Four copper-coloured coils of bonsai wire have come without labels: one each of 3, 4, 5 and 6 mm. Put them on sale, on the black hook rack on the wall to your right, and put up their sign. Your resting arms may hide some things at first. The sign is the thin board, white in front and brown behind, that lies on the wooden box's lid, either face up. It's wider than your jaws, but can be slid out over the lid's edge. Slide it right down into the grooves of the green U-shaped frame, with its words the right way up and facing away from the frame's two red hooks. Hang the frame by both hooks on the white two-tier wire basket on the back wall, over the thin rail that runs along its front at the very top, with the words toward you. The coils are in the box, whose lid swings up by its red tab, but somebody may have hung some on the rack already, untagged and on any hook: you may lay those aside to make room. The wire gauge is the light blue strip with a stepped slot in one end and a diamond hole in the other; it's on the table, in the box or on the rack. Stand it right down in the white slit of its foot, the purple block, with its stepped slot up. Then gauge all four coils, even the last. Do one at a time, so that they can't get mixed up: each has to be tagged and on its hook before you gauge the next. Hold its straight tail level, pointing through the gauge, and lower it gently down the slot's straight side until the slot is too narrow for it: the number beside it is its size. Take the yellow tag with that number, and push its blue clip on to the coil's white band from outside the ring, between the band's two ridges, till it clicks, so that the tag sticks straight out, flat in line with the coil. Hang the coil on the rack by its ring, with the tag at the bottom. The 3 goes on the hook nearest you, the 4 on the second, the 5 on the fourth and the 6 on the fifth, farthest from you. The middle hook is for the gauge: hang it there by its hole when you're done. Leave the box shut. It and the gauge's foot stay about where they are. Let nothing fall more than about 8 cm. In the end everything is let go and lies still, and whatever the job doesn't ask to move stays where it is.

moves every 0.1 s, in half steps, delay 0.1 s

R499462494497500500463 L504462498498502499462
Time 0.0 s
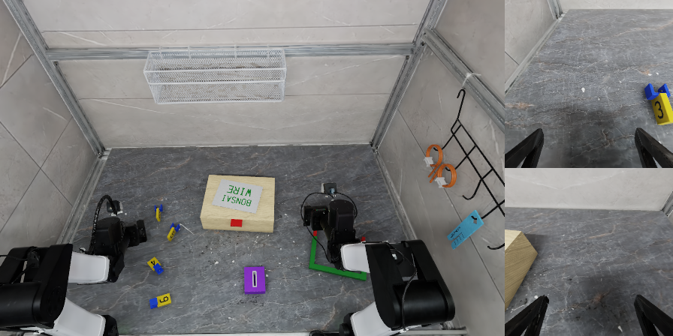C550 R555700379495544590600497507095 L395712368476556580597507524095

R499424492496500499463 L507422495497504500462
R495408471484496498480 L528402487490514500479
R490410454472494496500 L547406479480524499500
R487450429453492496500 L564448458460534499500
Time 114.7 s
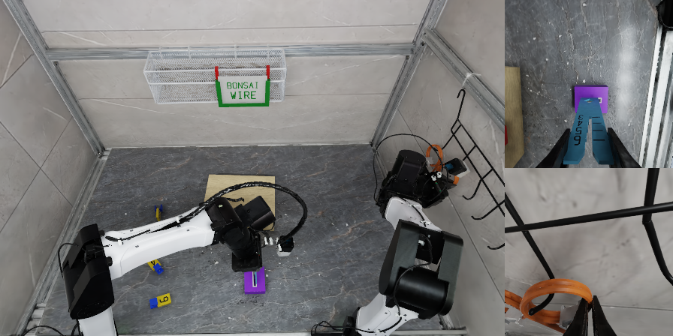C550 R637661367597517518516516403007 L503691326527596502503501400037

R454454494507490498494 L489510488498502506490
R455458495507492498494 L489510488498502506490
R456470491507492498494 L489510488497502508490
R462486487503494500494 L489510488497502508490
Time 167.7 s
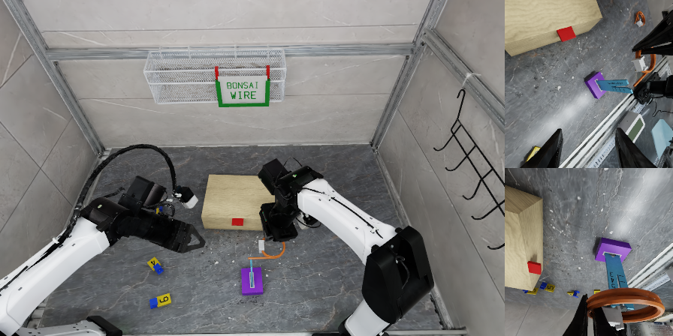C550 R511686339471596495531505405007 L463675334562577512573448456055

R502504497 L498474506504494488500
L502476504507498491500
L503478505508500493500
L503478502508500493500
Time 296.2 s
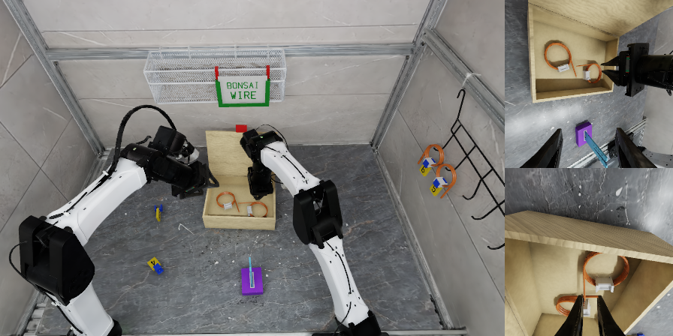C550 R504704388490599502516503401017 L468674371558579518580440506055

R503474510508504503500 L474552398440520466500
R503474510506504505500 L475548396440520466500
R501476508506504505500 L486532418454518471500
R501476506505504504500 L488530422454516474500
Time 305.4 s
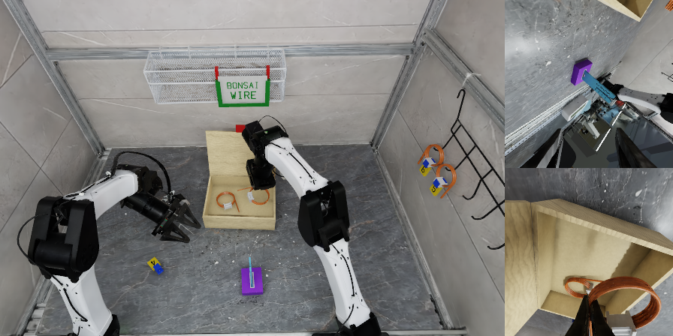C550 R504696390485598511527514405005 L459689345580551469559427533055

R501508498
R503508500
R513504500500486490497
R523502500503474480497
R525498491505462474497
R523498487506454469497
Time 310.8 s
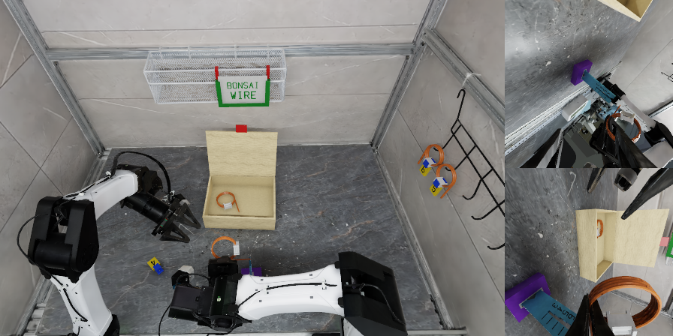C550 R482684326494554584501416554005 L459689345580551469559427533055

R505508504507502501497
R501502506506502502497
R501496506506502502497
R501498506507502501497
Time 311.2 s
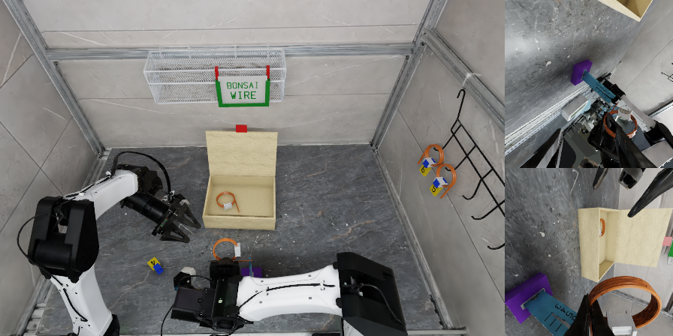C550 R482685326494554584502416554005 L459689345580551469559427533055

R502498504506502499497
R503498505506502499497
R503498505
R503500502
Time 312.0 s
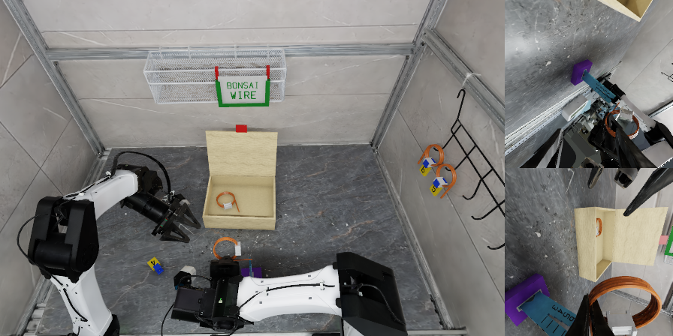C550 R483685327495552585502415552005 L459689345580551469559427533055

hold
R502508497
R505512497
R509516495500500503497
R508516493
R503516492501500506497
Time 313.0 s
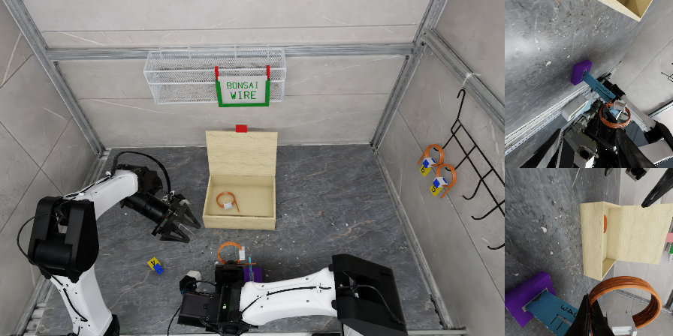C550 R485690326495552585502414552005 L459689345580551469559427533055

R495518496
R497524498
R497526498
R494526498
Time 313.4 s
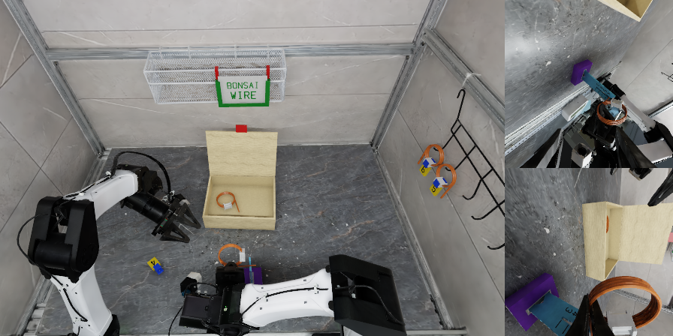C550 R485693325495551586503414552005 L459689345580551469559427533055

R494526498
R494524498
R495526496
R495524496
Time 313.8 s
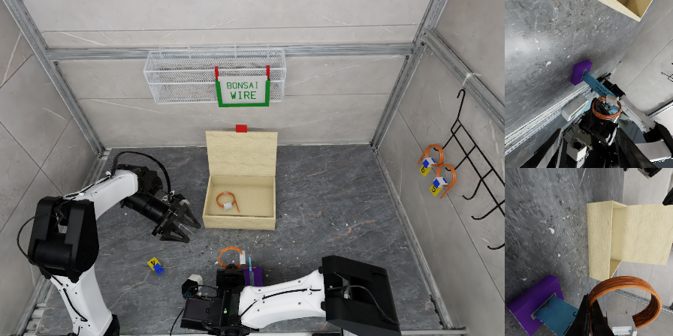C550 R485697325495551586503414552005 L459689345580551469559427533055

R494526498
R496526499
R496526499
R497524498
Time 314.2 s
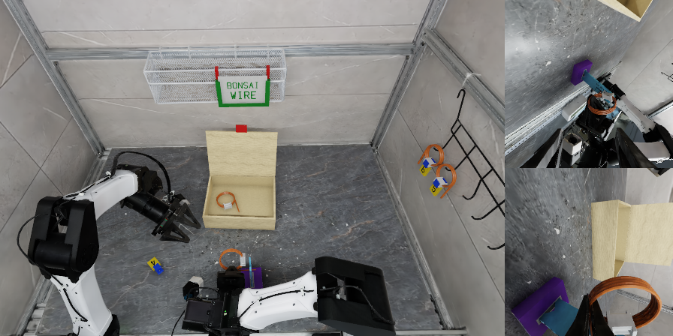C550 R485700325495551586503414552005 L459689345580551469559427533055

R494522498
R495520496
R495524496
R497524498
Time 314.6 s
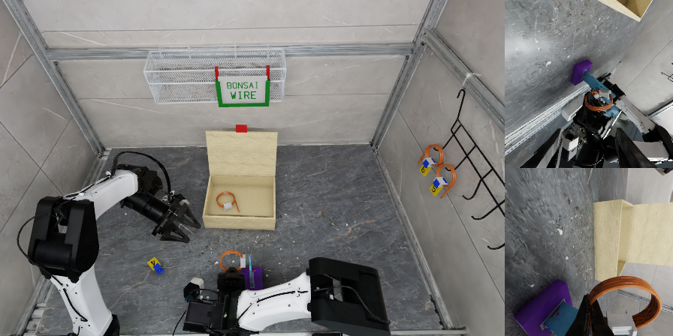C550 R485702326495551586503414551005 L459689345580551469559427533055

R495520496
R495516496
R495510496
R495508496
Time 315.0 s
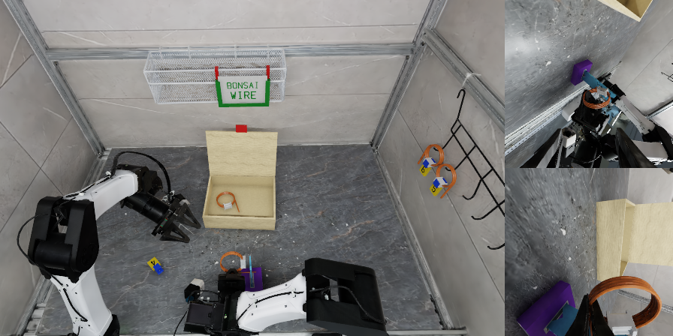C550 R485704326494550586503414551005 L459689345580551469559427533055

R498510496
R498510496
R498510496
R498510496
R498508496
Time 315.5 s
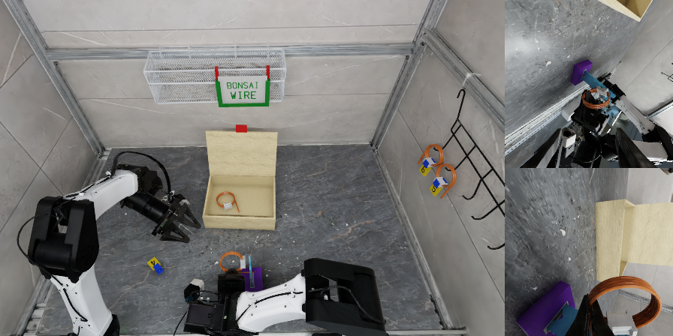C550 R485704326495550587503413550005 L459689345580551469559427533055

R498508496
R498508496
R498508496
R500508497
R498508499
R498508499
R500506497
R498506499
R498506499
R498506499
R500506497
R498504499
R498504499
R498504499
R497500498 L485506509510498513476
R497496498 L471512520521496525476
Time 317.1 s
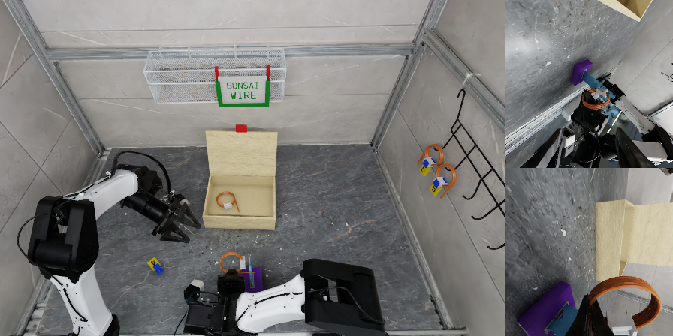C550 R485704326494550587503413550005 L459689345580552469560427533046

R496490499 L456518529528492535486
R493486499 L449524536533490542500
R490482500 L445530541534490545500
R486478499 L444536542532488546500
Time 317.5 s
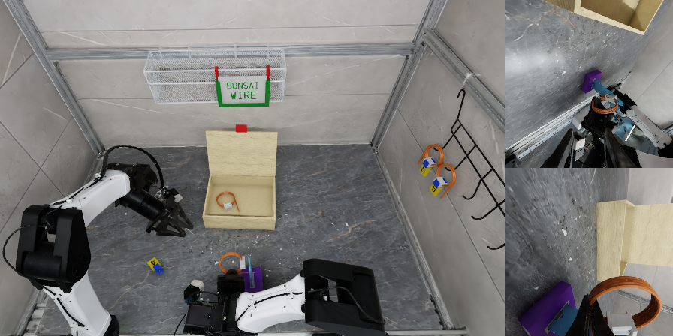C550 R485704325494551586502414551005 L453690349571568481570433524032

R480472499 L443536547534488547500
R474470500 L442534548535486546500
R470466502 L441530552537486547500
R470462502506500502497 L439528554540486547500
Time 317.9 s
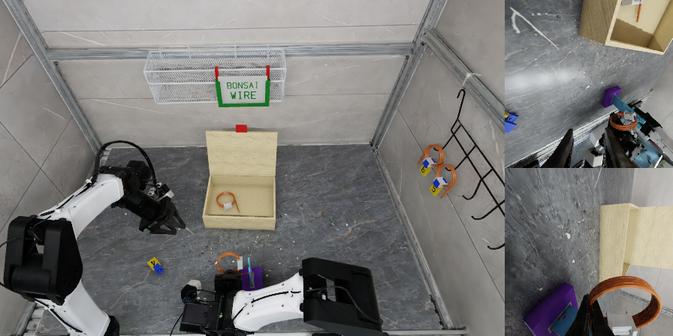C550 R482704325495554584502416554005 L445693352556583494582446518032

R468446502508500503497 L440526557540486547500
R468434502509500502497 L438526558541488548500
R473420509509506502497 L440522562542488546500
R479416514508510503497 L440520562544488548500
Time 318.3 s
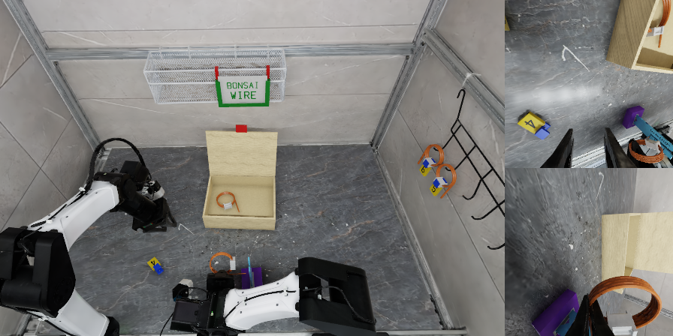C550 R476701324493557582506418557005 L436697357537592510591462515032

R491426524498518509497 L443516565545488546500
R504436534492526514497 L444512568547488547500
R512444540485532516497 L441508571550486547500
R515446545484536518497 L443504572550486547500
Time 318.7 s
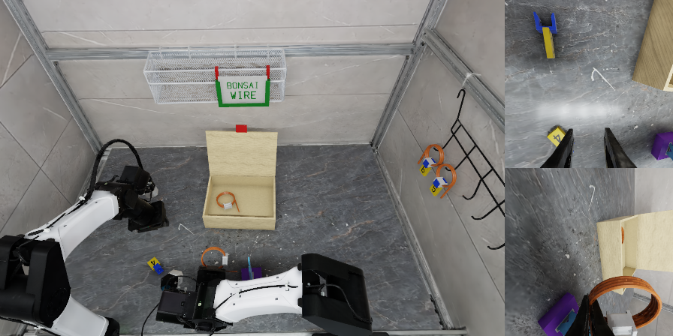C550 R473695326495564577519425564005 L429702361517595525597479513032

R515448540482536519497 L442500574551486545500
R514450537482534519497 L442496576554486545500
R514450534481534521497 L455502576544490535500
R514450534482532519497 L470506573535494523500
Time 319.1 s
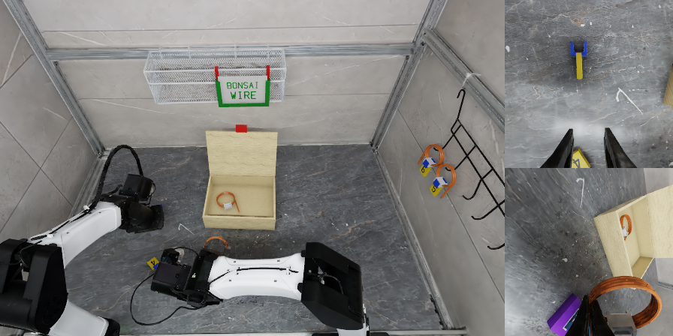C550 R472693331499575566541440568005 L421706365498592538599496515032

R514454527490524513497 L484498569527496514500
R514456524493520509497 L490512558521496509500
R514458521494518508497 L490520548515498507500
R511456524497518508497 L491520544513498506500
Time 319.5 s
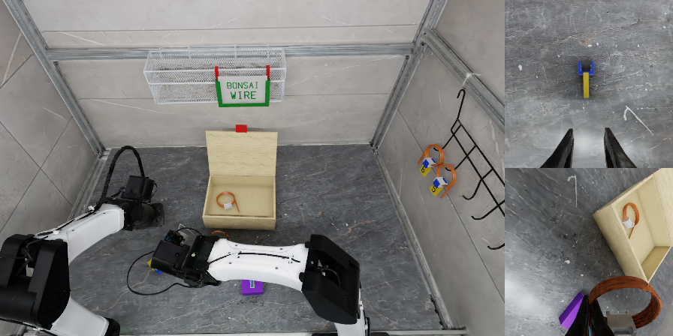C550 R472691333500582557554452569005 L420707370495589545599498515032

R512454527499516507497 L492518542512498507500
R514458524503510502497 L491510537513496506500
R513458523502510504497 L491504534513496506500
R513456526501512506497 L491500531512496504500
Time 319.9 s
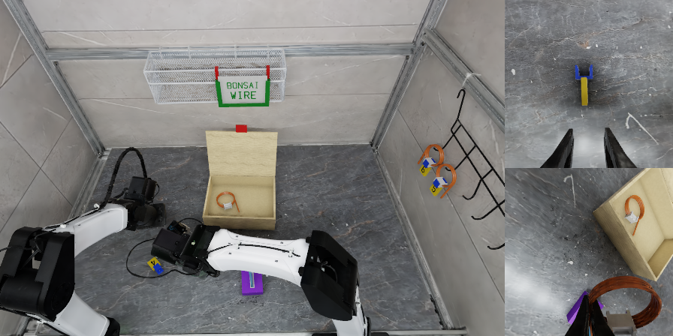C550 R472690335500586552562459567005 L420710372495589545599498515032

R511452531499516507497 L490500528511496506500
R511450531498516509497 L490500528511496506500
R513456526502510504497 L490500528511496506500
R515460517506506499497 L491498524509496505500
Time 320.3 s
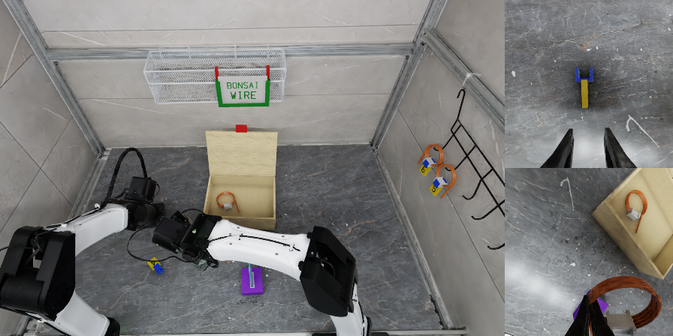C550 R472689338498589546570468564005 L420710373494589546599499515032

R514464514511502496497 L495494519508498503500
R513462516512500494497 L496494515506498502500
R512460517514498496497 L498494509
R512460517514498496497 L499496504
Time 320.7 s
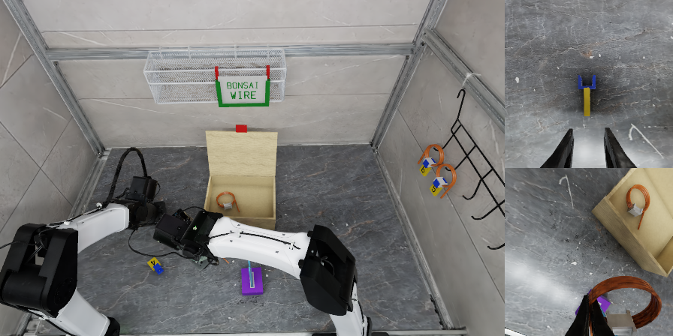C550 R472689337499590544570469564005 L419710375492587549599500516032

R512464517514498496497 L500496503
R513470516514498496497
R510474513510500497497
R507480508508500499497
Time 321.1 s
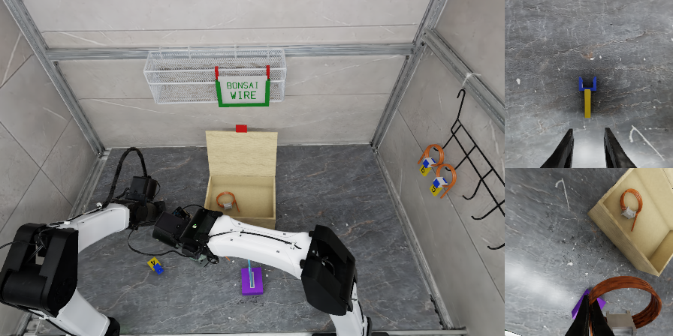C550 R473687338501588547569465563005 L419710375491587549599500516032

R503482505
R503486502
R500490500
R498496499
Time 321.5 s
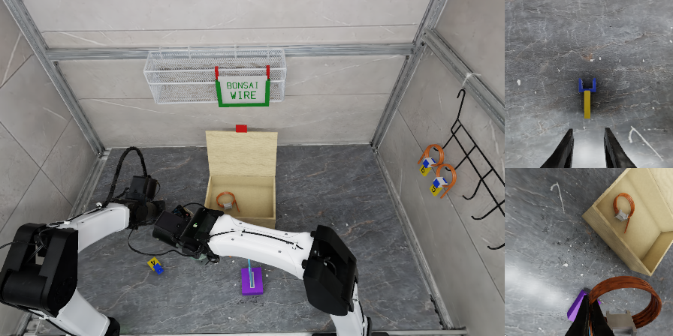C550 R474684339501587550569464562005 L419710376492587549599500517032

R498502499
R498504499
R498504499
R498504499
R498504499
R498504499
R498504499
hold
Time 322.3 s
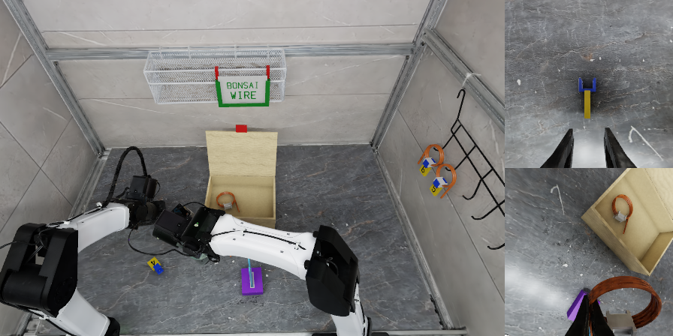C550 R474684339500587550569464562005 L419710376492587549599500517032

hold
L497518510
L494532521498500496500
L495532522
L499524524
L503514525505504497500
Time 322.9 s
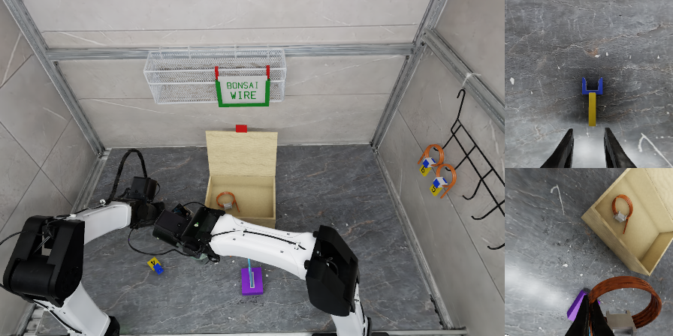C550 R474684339500587550569464562005 L417716376492589545598500518032

L503512528507504498500
L503514525507502498500
L505508519506502499500
L504504518506502499500
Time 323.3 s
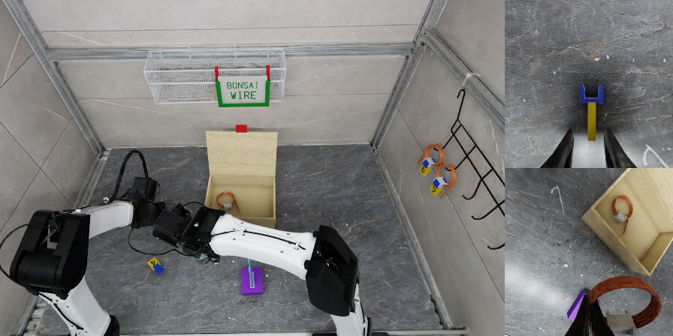C550 R474684339500586550570464562005 L417718379492589545598500517032

L504506518506502499500
L504506518506502499500
L502510517
L502510517
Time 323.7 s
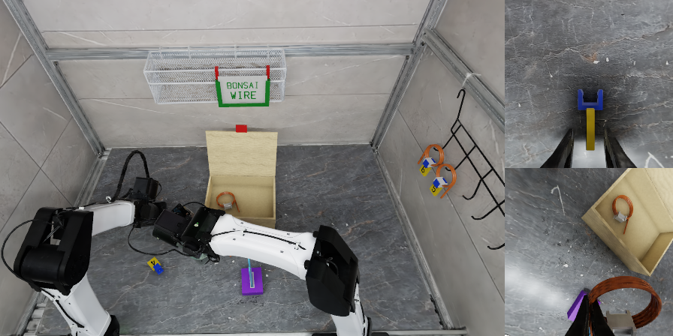C550 R473684339500587550570464562005 L417720380492589545599500517032

L502506517506502499500
L502502514
L503498512506502499500
L504496511
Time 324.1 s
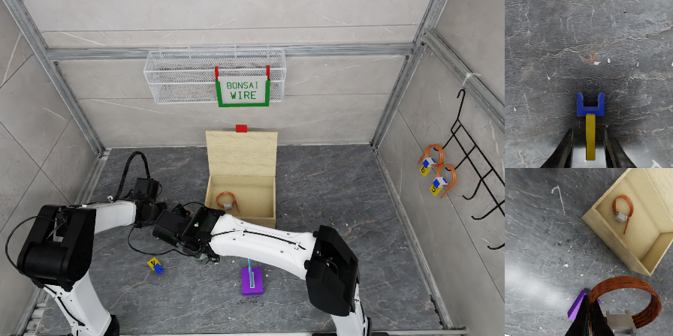C550 R473684339500587550570464562005 L417721381492589546599500517032

L503498510
L504498508
L502500507
L502500504
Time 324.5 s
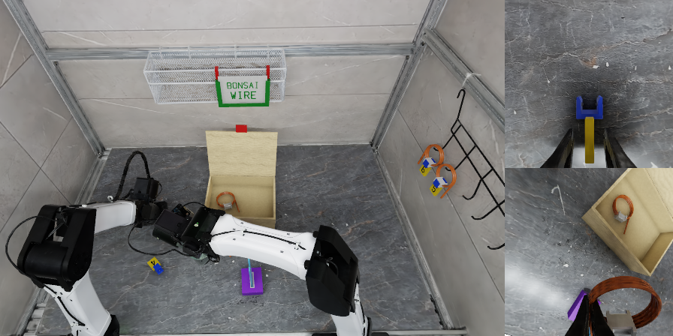C550 R474684339500587550569464562005 L417721382493588547599499517032

hold
hold
hold
hold
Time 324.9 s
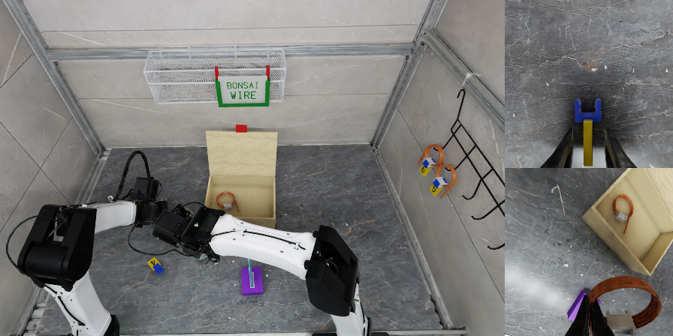C550 R474684339500587550569464562005 L417721382493587548599499516032

L500502497498500499468
L500502497498500499468
L500502497498500499486
L500502497498500499493
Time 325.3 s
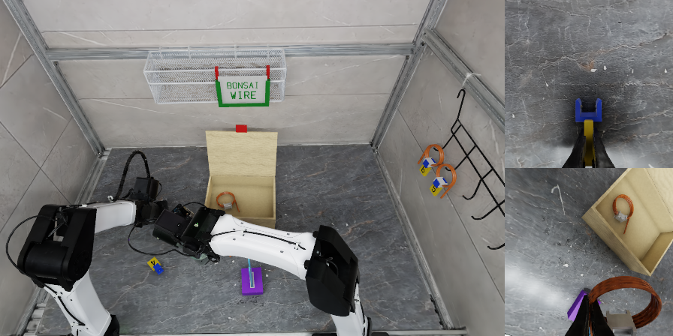C550 R474684339500587550569464562005 L418721382493587548599498516007

L500502497499500502493
L498502496499500502493
hold
L498502496
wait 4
L498466496
L498432496
L498398496
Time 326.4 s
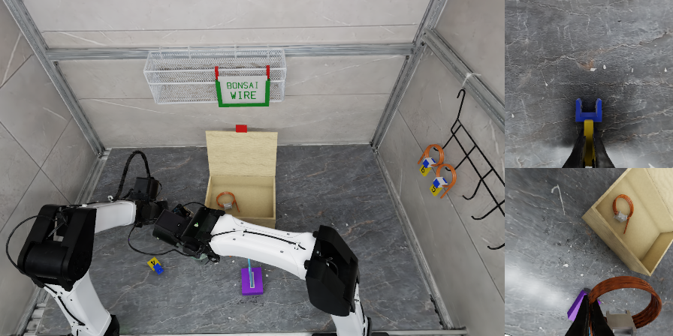C550 R474684339500587550569464562005 L417720381493589546599499516007

L499368504
L501392506506500499493
L500436497
L499478489
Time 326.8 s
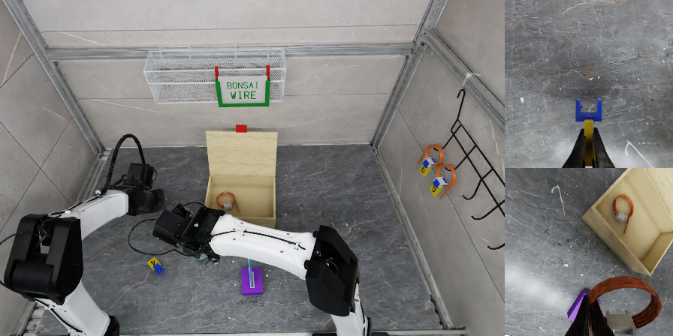C550 R474684339500587550569464562005 L418705383494587549599498516007

L497490490
L500484497
L500482503
L501480506
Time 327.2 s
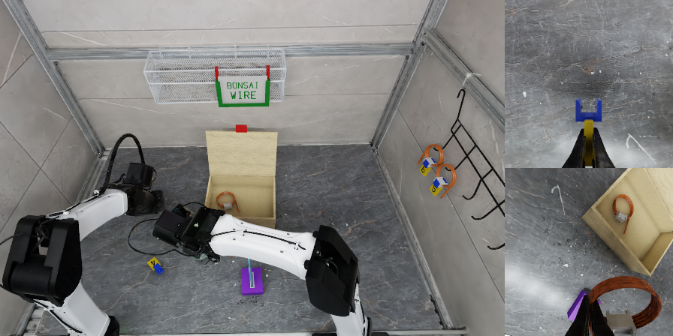C550 R474684339500587550569464562005 L417706381493589545599499516007

L499480507506498499493
L501480508506498499493
L501484508
L501492506
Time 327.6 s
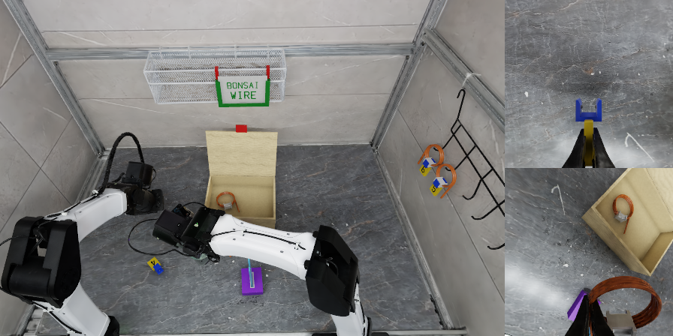C550 R474684339500587550569464562005 L417704382493588547599499516007

hold
hold
hold
R506496502491510508497 L493472499501510508493
R511490506483520515497 L487444500502520520493
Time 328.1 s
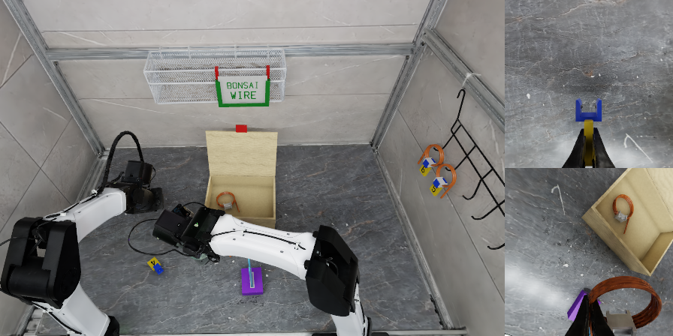C550 R473684339500587549570465562005 L417703382493588547599500516007

R511488506483520515497 L486438502503522522493
R515478507479526519497 L487430497503526528493
R512470504477530523497 L492436488498532534493
R512466504473536527497 L498436480495536539493
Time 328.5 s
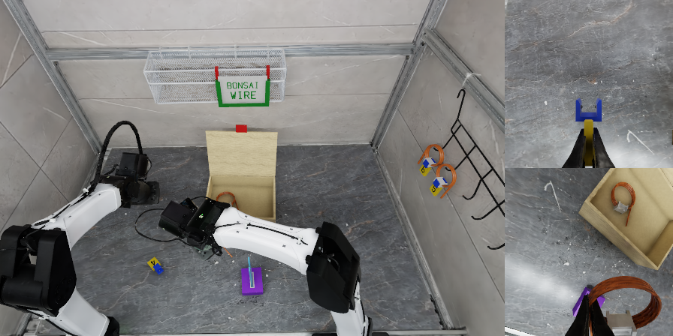C550 R476684341500591541579475556005 L415691383488585551599510506007

R513464506472538529497 L506432479496540543493
R516466502470540528497 L513430477496542543493
R516468500468540528497 L513434474495542545493
R514464498468540528497 L513438474497540546493
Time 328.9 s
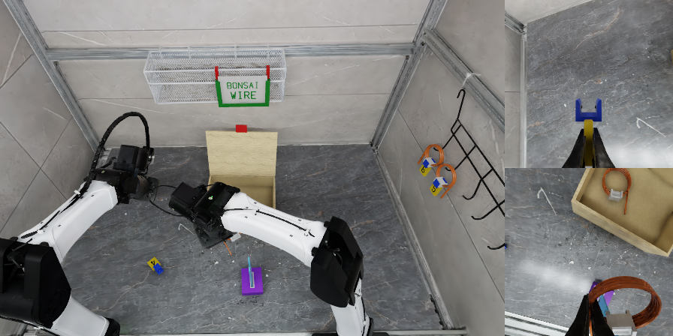C550 R479681343495595529591492540005 L417679381483582555595529488007

R512464497468540528497 L514440476497540546493
R512466497469540526497 L517440475497540546493
R511466496469540526497 L517438478497538546493
R511466496469540526497 L520438478498538547493
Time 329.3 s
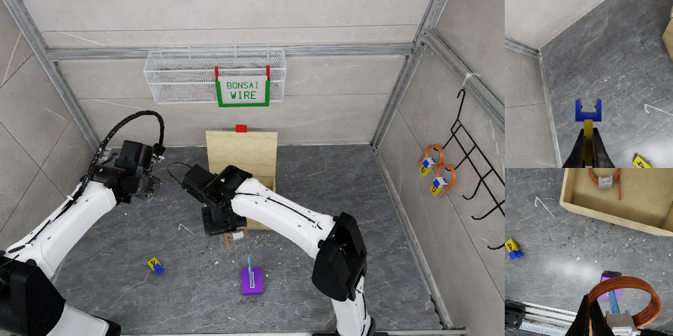C550 R482679345489598517598508520005 L421669378478577560583547470007

R512464497468540528497 L521440476498538547493
R511464496468540528497 L523444475498538547493
R511460496468540528497 L521444476500538546493
R508456496468540528497 L525444479500536546493
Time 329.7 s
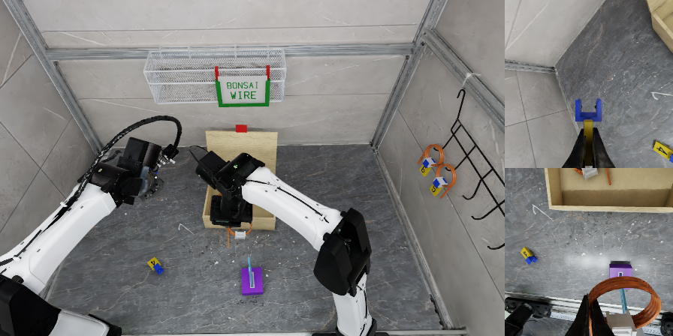C550 R485677347482598506598519496005 L426659374475571565564563456007

R508454496469540529497 L527444478500536546493
R508454496469540529497 L530444478500536546493
R509454495468540528497 L530448478500536546493
R509450495468538528497 L530450478500536546493
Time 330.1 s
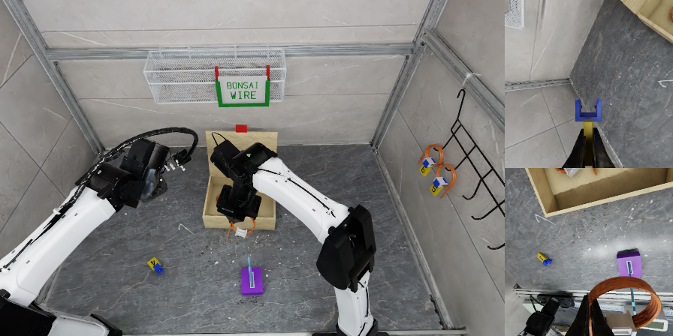C550 R487675349472596497592526471005 L432650370475566571541574446007

R509446495469538529497 L533450478501536547493
R507444495469538529497 L536450477501536547493
R508444493468538531497 L536450477501536547493
R509440492468538531497 L537452479501534547493
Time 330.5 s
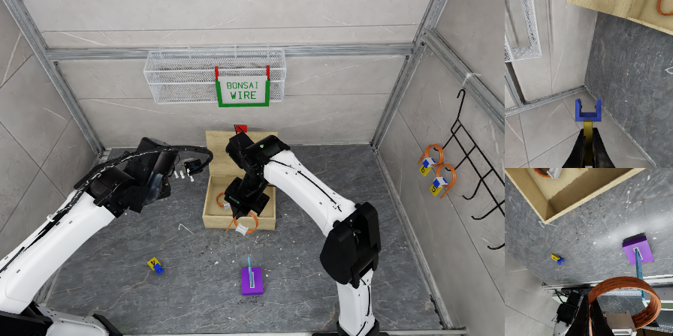C550 R490673350462592489581528448005 L440642367477560577514580442007

R509440492468536534497 L537454479501534547493
R510438490468536534497 L543458478501534547493
R510438487467536532497 L545462479501534547493
R509438489467534532497 L549468480500534548493
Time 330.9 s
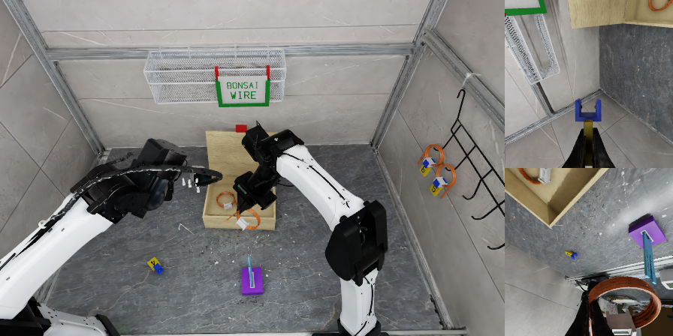C550 R493670352450585485565526429005 L447633362482553583488582444007

R507440491465534534497 L552472483500534548493
R507442491465532534497 L558478485500534551493
R507440491467532535497 L561482484500534551493
R506436492466532537497 L564482484499534553493
